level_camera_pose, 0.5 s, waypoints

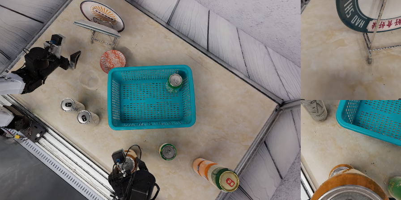R -76 725 -85, -21 81 55, 93 0 36, 66. L -360 876 395, 41 48 77, 87 6 -50, 88. Camera 960, 0 98 18, 100 0 0
R481681229479581555593500536066 L410719349541548577587506450088

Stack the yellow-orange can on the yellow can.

R477686230483582554595500530050
